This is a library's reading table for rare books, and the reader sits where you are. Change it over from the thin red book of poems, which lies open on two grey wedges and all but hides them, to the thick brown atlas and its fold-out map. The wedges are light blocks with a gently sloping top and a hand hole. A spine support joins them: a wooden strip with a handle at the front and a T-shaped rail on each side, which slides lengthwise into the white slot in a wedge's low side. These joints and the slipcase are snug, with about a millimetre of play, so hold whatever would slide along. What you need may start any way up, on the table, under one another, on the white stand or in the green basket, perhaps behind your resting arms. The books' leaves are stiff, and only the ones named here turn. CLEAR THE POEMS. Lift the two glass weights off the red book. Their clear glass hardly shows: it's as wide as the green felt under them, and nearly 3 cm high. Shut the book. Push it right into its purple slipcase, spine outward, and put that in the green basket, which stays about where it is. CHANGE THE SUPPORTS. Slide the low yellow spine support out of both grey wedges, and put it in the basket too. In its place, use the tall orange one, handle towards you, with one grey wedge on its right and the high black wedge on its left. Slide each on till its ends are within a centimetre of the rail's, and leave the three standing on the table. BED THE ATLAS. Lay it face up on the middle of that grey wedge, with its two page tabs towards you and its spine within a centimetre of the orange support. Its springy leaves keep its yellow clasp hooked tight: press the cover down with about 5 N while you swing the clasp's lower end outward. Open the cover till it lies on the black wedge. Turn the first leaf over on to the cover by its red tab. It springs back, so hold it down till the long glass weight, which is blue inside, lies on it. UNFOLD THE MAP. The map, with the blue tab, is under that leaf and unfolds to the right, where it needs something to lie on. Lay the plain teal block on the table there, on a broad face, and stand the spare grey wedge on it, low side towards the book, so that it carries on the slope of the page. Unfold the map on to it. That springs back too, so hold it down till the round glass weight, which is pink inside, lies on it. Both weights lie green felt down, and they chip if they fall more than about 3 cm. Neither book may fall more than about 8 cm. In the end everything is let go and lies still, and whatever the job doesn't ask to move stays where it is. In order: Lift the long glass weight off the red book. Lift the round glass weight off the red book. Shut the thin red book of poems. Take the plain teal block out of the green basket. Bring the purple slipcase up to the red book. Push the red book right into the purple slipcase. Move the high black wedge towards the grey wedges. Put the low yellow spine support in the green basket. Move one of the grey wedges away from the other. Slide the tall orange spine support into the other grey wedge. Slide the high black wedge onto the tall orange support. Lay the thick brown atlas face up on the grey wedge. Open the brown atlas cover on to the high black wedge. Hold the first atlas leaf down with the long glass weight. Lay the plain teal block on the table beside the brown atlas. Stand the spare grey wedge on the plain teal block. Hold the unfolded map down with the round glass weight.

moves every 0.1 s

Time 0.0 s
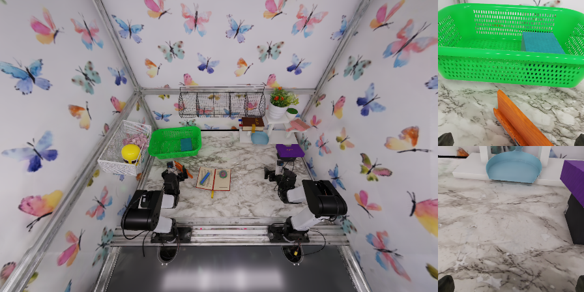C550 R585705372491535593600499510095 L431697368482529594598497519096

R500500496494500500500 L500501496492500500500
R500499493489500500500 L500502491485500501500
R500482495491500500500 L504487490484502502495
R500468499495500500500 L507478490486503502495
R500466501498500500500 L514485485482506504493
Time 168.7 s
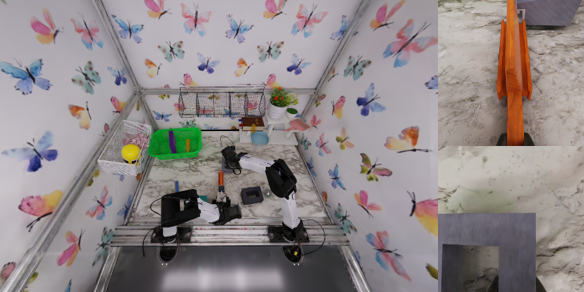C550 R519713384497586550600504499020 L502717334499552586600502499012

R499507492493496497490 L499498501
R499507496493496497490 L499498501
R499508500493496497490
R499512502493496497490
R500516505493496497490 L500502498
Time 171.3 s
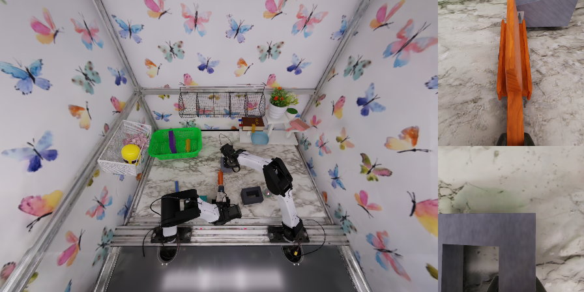C550 R516714385495590543600503505020 L501716334498551586600503500012

R504504505
R503504504
R502504504
R502503503
R501501502
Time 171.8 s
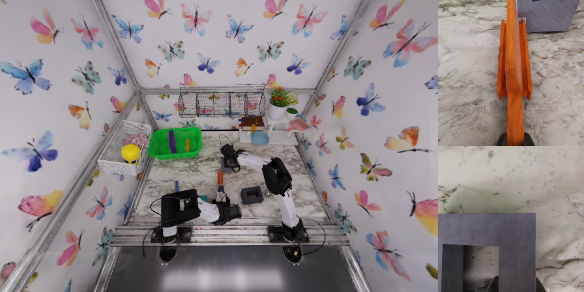C550 R517716386497590544600502504020 L501716334498550587600503500012

hold
R499498501
hold
hold
hold
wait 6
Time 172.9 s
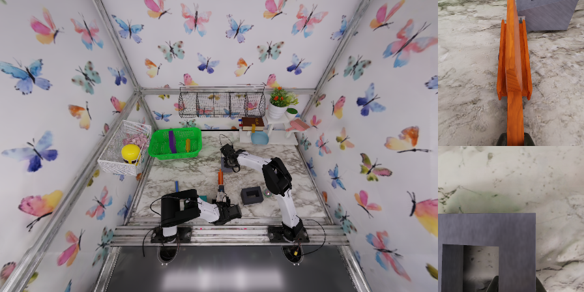C550 R517716386497590544600502504020 L502716334499550586600503500012

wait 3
R501500498499501501490
R502500496499501502490
R501501495
R500501495
R501502494
R501503494
R504502491
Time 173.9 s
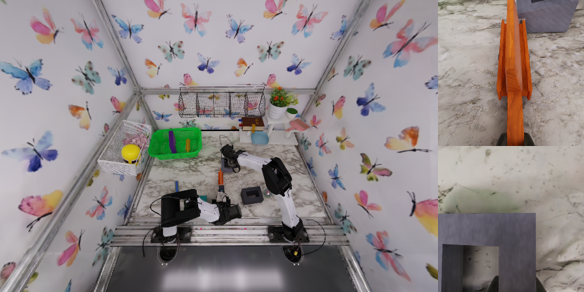C550 R518717386497590544600502504020 L502716334499551586600502500012

R508500488498500501490
R507496488497500500490
R506491490497501500490
R502490491497501501490
R499488492
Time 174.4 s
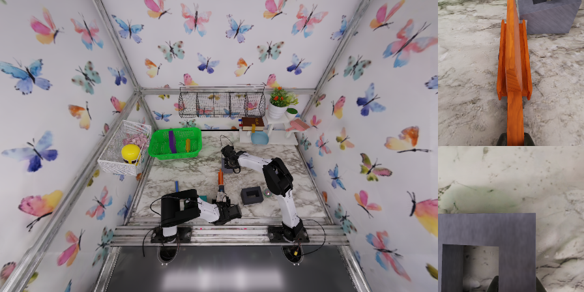C550 R518717385497589545600502504020 L502716334499551586600502500012

R496489494499500502490
R492492496
R493496496500501503490
R494500496500501503490
R497502495
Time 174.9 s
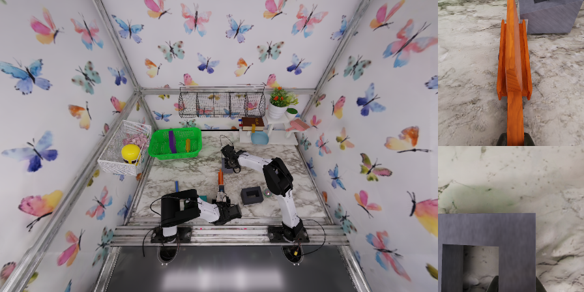C550 R519716385497590544600502503020 L502716334499551586600502500012

R499504494
R504503491498500501490
R508500490
R506496489497500501490
R503491489
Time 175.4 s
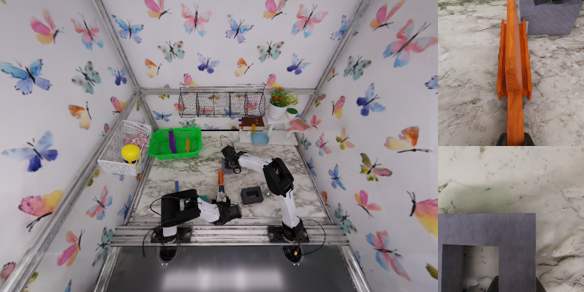C550 R519717385497589545600502503020 L502716334499551586600503500012

R499492489
R497493490498500502490
R497494490
R498496490
R499496486
R499496483
R499496483
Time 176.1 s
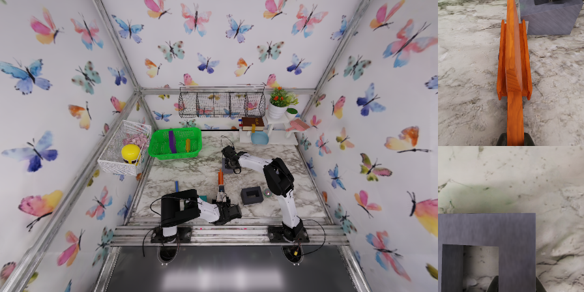C550 R519717385497589545600503502020 L502716334499551586600503500012

R499495481
R498494479497499501490
R498494479497499500490
R496494480497498501490
R495494481497497501490
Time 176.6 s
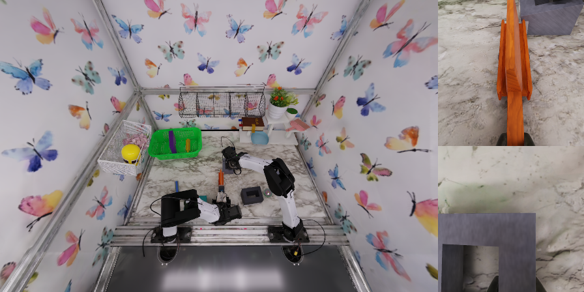C550 R520717384498589546600503500020 L502716334499551586600503499012

R495494482497497501490
R495494482496497501490
R495493482496497501490
R495494483496497501490
R495497484496496501490 L498500501
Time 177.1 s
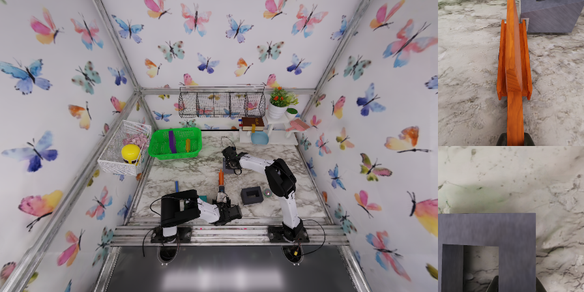C550 R520715383498588548600503498020 L502716333500550586600502499012

R494500485495496501490 L498500502
R494504486495496500490 L498502502
R493505486494496500490 L497502502
R493505486494496500490 L497502502
R493504491494495500490 L497502502
R493503496494495500490 L498502502
R491503499495495501490 L498502502
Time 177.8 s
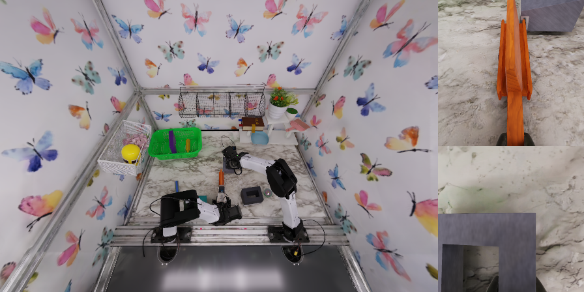C550 R521714383499587548600503498020 L503715333500550587600502499012

R488505501496495501490 L497503502
R492511501496496501490 L498503502
R494516501496496501490 L498503501
R499516500495496500490 L498503501
R502515500494497499490 L499503501
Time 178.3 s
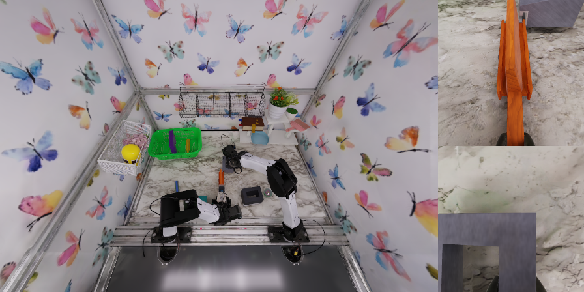C550 R520712384497588548600503500020 L502715334499550587600502499012

R503512500494497499490 L499503501
R503509500494497499490 L498502501
R499507500495498499490 L498502500
R496505500495498499490 L498503500
R492508501496498500490 L498502500
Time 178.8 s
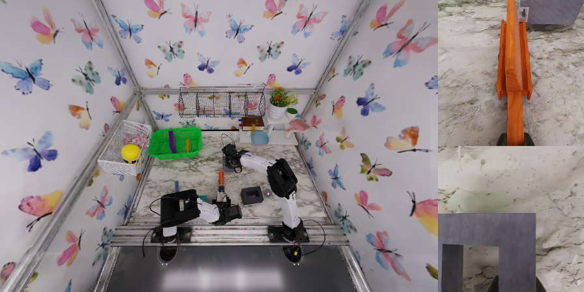C550 R519710384497588548600504500020 L502715334499550587600501500012

R489512501497498500490 L498502500
R490520500497498500490 L499502499
R492526499497498500490 L499502499
R496528499496498500490
R501528498496498500490
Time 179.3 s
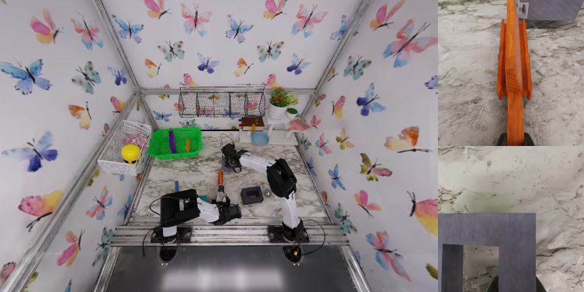C550 R518711384496588548600504501020 L501716334499551586600503500012

R506526496495499498490 L502500499
R510521495494499498490 L502499500
R508513496494499498490 L501497501
R506508497495499498490 L501496502
R503508497495499498490 L501496502
R500508497496499499490 L501496502
R500510496496499499490 L501496502
R500513495496499499490 L501496501
R500513492496499499490 L501496501
R501513490496499499490 L501496501
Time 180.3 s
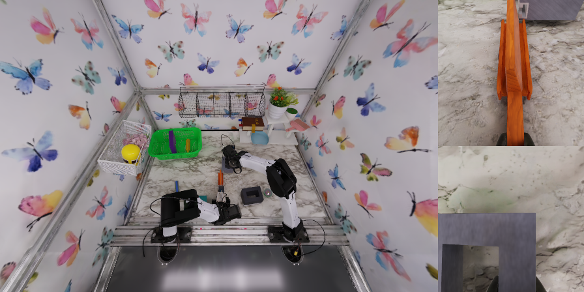C550 R519712384496588548600504501020 L502717333499553585600503499012

R501512487496499499490 L501496501
R500510485496498498490 L501495502
R499510486495498498490 L500495502
R498511487495497498490 L500496503
R498512487494497498490 L500496503
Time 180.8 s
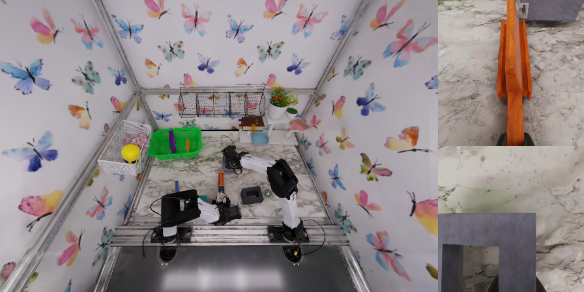C550 R519712383496587549600505499020 L502717333499552585600503499012

R499513487494497498490 L500496503
R498513487494497498490 L500496503
R498513487494497498490 L500496503
R498512487494497498490 L500496503
R498513487494497498490 L500496502
R498513487494497498490 L500496502
R498512491494497498490 L500496503
R498511495493496498490 L500496503
R498511499493496498490 L500496503
R498511502493496498490 L500497502
R499515505493496498490 L501498501
R500520508493497498490
R501522511493498498490 L501502499
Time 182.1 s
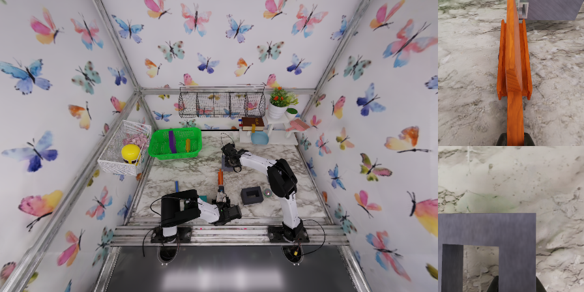C550 R518709384495588548600504502020 L501715334498549587600503500012

R501522514494499498490 L502502499
R503521516496499498490 L502502499
R504520519497500499490 L503502498
R505519518 L503501498
R505519517 L502500498
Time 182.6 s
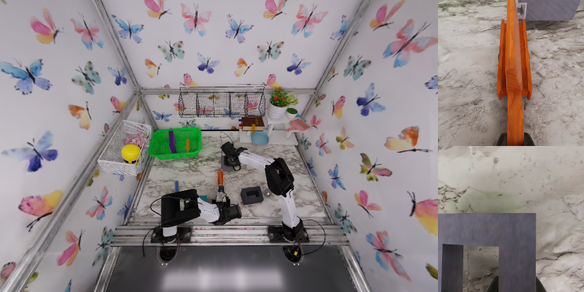C550 R517711385494590543600504505020 L501716334498550587600503500012

R506519516 L502500499
R506518515502503499490 L501500499
R506517512502503499490
R506517510502503499490
R506515507501503499490
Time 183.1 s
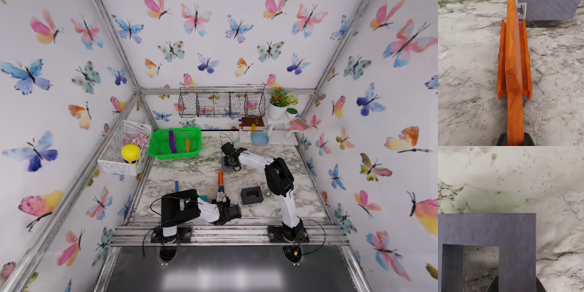C550 R517712385495590542600504505020 L502716334499551586600503500012

R505513508501503499490
R504511508502503500490 L500497501
R504510509502503500490 L500497501
R504510509502503500490 L500497501
R504508509502503500490 L500497501
